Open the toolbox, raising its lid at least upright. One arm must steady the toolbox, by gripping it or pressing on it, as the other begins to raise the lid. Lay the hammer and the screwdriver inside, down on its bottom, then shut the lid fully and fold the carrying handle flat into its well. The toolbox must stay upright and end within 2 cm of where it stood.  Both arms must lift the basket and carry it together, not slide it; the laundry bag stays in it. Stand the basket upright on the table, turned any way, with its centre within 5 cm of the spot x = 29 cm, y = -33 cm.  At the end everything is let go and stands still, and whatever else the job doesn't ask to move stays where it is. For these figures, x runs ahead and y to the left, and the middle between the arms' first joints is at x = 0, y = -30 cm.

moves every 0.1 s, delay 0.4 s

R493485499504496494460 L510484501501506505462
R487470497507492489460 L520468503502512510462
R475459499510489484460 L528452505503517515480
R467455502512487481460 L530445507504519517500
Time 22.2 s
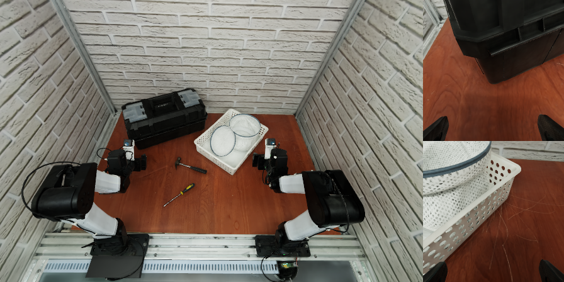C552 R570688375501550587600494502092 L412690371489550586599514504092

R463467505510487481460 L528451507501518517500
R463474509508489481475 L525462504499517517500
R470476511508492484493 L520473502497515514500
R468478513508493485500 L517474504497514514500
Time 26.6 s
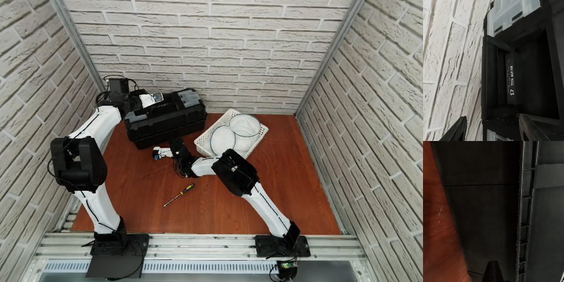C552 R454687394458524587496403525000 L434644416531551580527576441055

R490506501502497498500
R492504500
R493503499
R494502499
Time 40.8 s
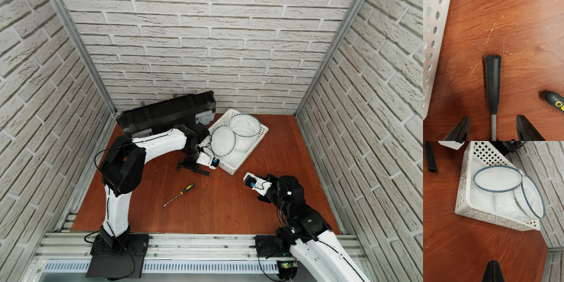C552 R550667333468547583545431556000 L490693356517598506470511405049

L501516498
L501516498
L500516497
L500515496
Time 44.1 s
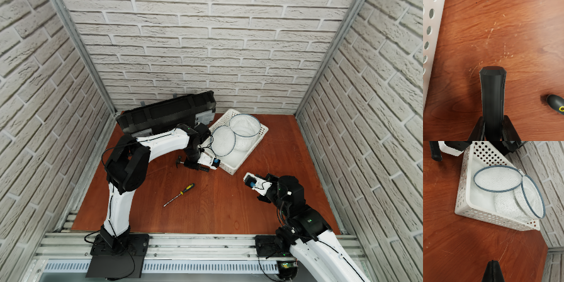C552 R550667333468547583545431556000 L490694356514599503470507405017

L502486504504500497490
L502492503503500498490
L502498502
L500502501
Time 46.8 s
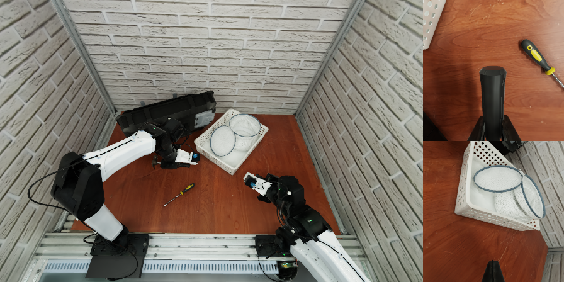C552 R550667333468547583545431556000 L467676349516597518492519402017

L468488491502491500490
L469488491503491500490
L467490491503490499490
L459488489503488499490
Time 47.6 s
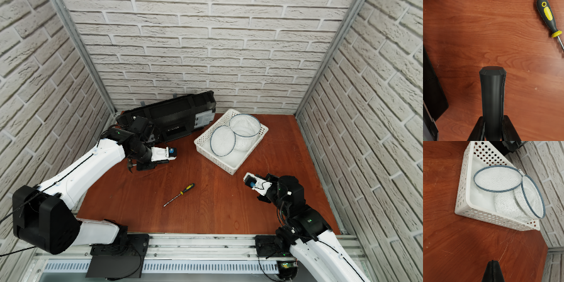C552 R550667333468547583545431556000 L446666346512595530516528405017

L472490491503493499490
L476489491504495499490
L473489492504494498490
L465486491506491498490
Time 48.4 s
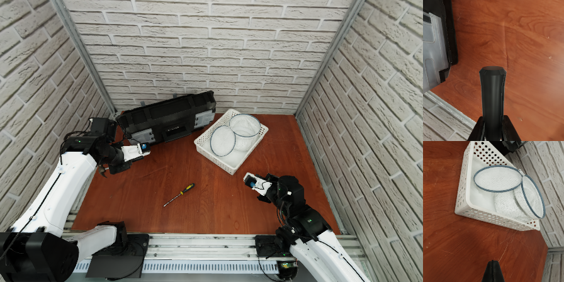C552 R550667333468547583545431556000 L423658341504591542538537415017

L477478502509496498490
L475468513512497498490
L468462523514497496490
L467462535513497494490
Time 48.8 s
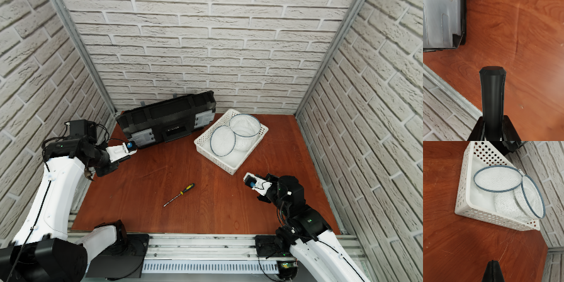C552 R550667333468547583545431556000 L414656339500590544547539421017

L473468542512500494490
L483474545511504494490
L490480534510504495490
L491480537510504495490
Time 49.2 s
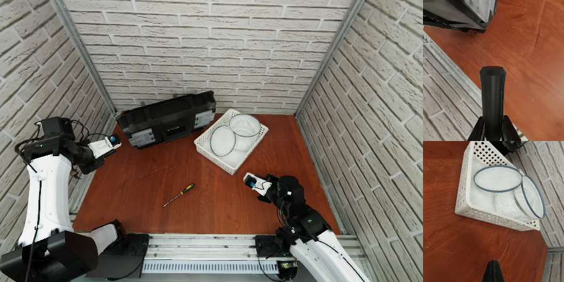C552 R550667333468547583545431556000 L400647341496585552557544431017

L492480541510505494490
L491478550510505493490
L494483540509505494490
L500484540509505493490
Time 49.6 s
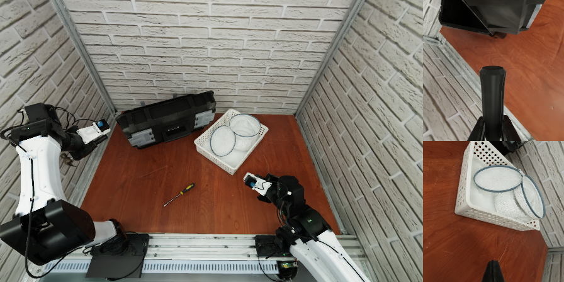C552 R550667333468547583545431556000 L394643350500583555561544434017

L507484542509506492490
L509482551510508490490
L509486540508507492490
L515488539508507491490
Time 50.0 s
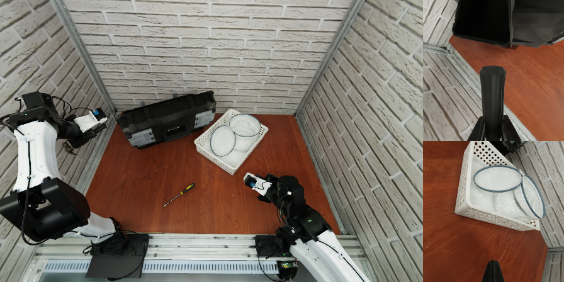C552 R550667333468547583545431556000 L391640362506581559561543434017

L520488540507508490490
L525487547508510488490
L520490538507508490490
L522494534505509489490
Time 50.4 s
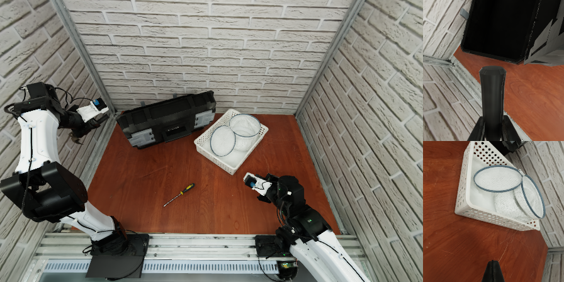C552 R550667333468547583545431556000 L391638373514578561561542432017

L525493535505510488490
L531492542506512487490
L527495531505510488490
L530500527503511488490
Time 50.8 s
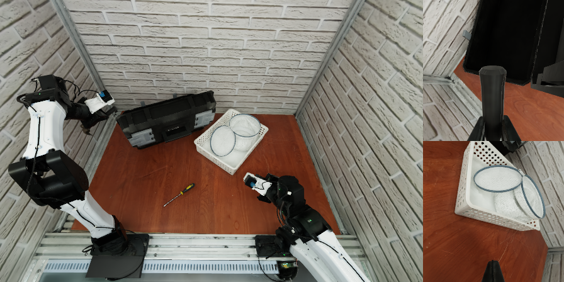C552 R550667333468547583545431556000 L396638383524575562559539430017

L532500527502512487490
L536500533503513486490
L531501525502511488490
L532509520500512488490
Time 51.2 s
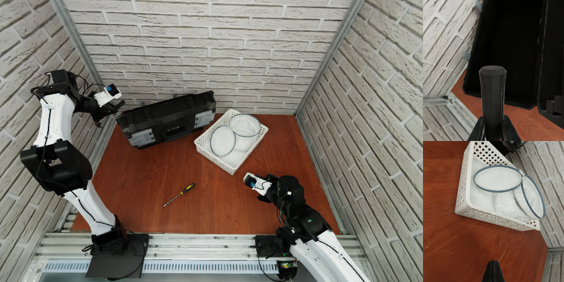C552 R550667333468547583545431556000 L402638394534571561556537426017

L532512519500512488490
L535515522500514487490
L534525521499514487490
L533530519498515488490
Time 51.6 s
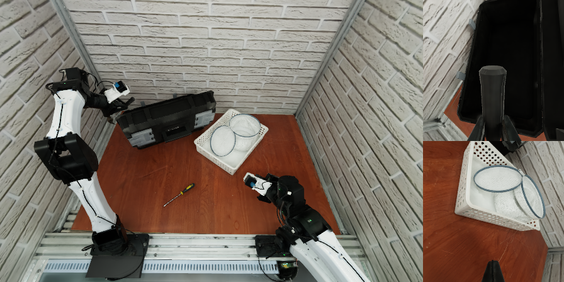C552 R550667333468547583545431556000 L410641402547568556551531420017

L527527514499513489490
L522527512499513490490
L520529509499512491490
L517522507500511492490
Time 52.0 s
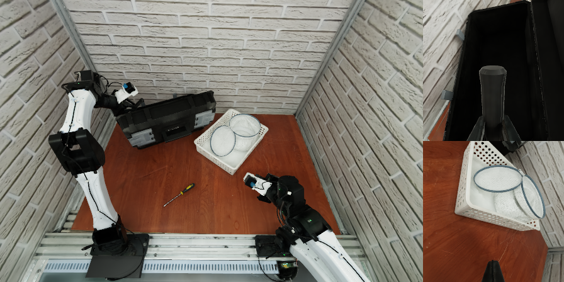C552 R550667333468547583545431556000 L418649409558565549545524414017

L517528503499510493490
L517530502499510493490
L515522501500509493490
L514526501499509493490
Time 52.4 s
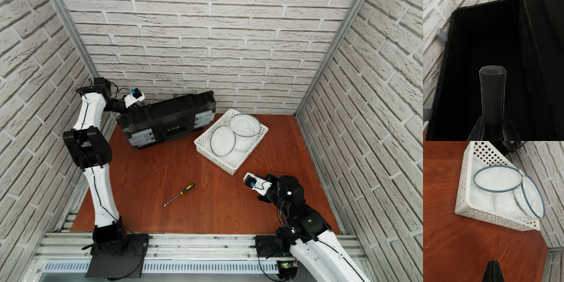C552 R550667333468547583545431556000 L422660413565564541539518410017

L512524501499508494490
L512522500499507494490
L512514498499506494490
L511511498499506494490
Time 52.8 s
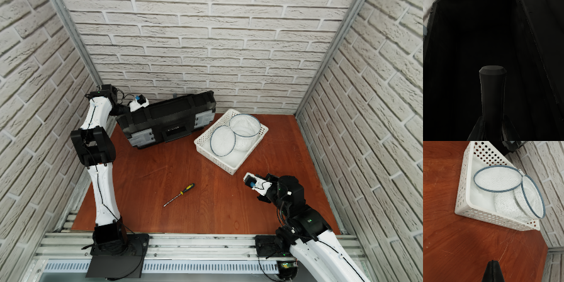C552 R550667333468547583545431556000 L425670414568564534533514407017

L510510498500505494490
L510511498500505494490
L510511496499505494490
L510512497498505494490
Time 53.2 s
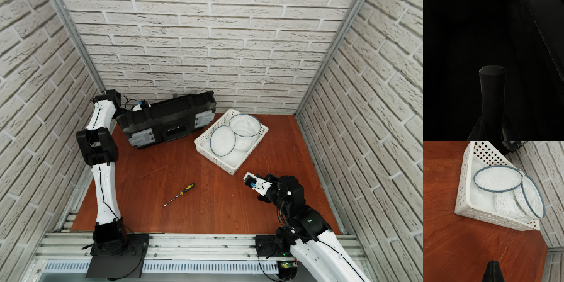C552 R550667333468547583545431556000 L425677414570565530530512405017

L510514497498504494490
L510512497498504494490
L510509496498504495490
L510507497499504495490
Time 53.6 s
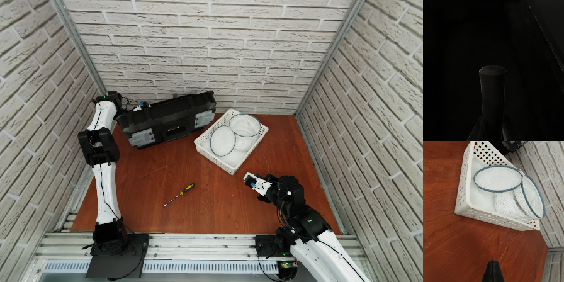C552 R550667333468547583545431556000 L426680414570565528527512405017

L510506497499503494490
L509503497499503494490
L508502497499502494490
L508501498499502495490
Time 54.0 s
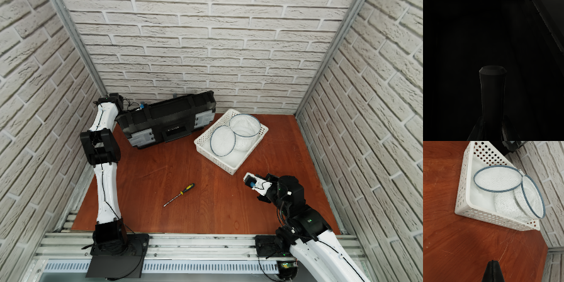C552 R550667333468547583545431556000 L426683414571566526526511404017

L508501498499502495490
L508501498499502495490
L506501498500502496490
L504498499500501497490
L502499499
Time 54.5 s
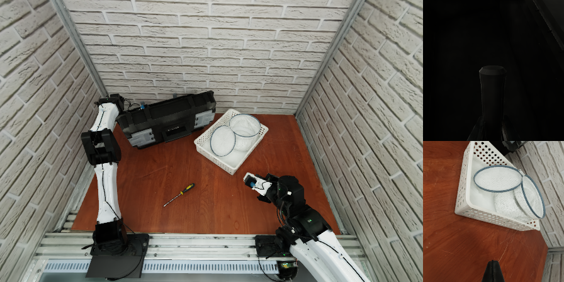C552 R550667333468547583545431556000 L426684414571566526525511404017

hold
hold
hold
hold
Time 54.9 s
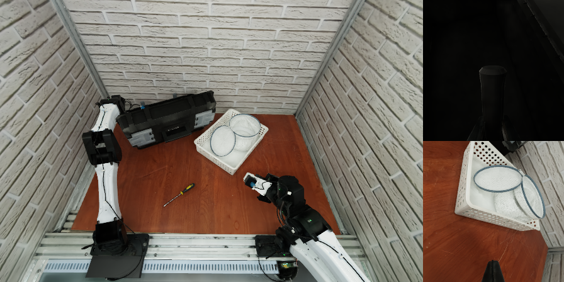C552 R550667333468547583545431556000 L428684413574563524524509403017

L499500500500500501514
L499500500500500501514
L499500500500500500512
hold
L499502500
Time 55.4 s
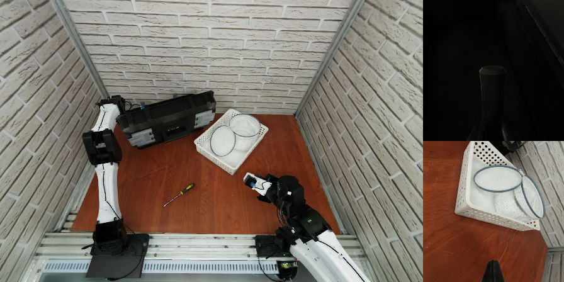C552 R550667333468547583545431556000 L428684413575562524524509403017

L499502500
L499503500
L499504500
L499492499501499501500
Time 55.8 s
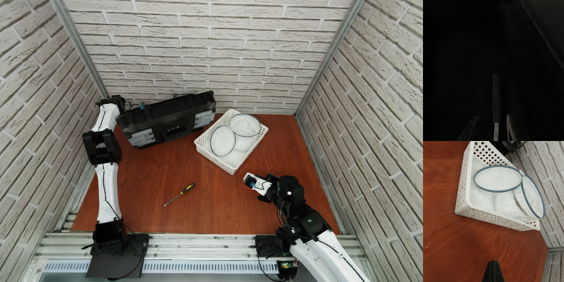C552 R550667333468547583545431556000 L429684413575562524523509403030

L498480498504499502500
L498466497506499502500
L498449498510499503500
L498432498514499504500
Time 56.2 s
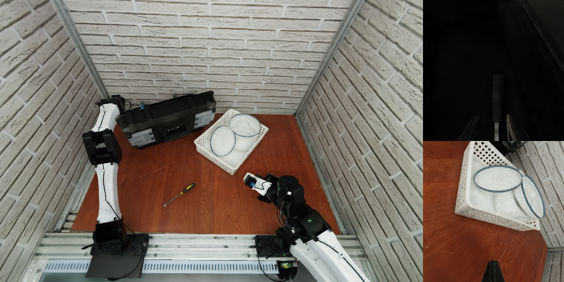C552 R550667333468547583545431556000 L429684413575562524523509403030

L498427495514499504500
L498426491515499504500
L499428488514499504500
L501424486511495502500
